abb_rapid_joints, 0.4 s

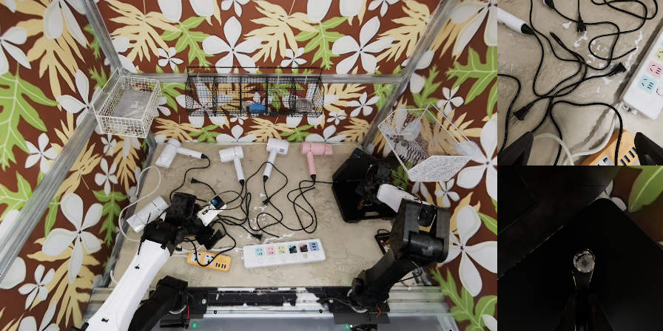R joints -17 100 60 -16 12 17, 397 -454 59, 45 -35 -82, -60 -80 1, 14. L joints -17 51 43 -48 21 26, 210 181 155, 39 -48 -78, -77 -64 1, 95. Camera -108 68 887, 62 -1 -78, -1 -100 0
T_ROB_R: MoveAbsJ [-16.7,99.8,59.8,-16.2,12.1,17.1], vmax, fine, tool0;
T_ROB_R: g_MoveTo 14.2;
T_ROB_L: MoveAbsJ [-16.6,51.0,43.4,-48.0,20.8,26.1], vmax, fine, tool0;
T_ROB_L: g_MoveTo 95.3;

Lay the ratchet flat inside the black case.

T_ROB_R: MoveAbsJ [-15.8,103.7,60.3,-13.1,14.4,18.6], vmax, fine, tool0;
T_ROB_R: g_MoveTo 0.0;
T_ROB_L: g_MoveTo 95.6;
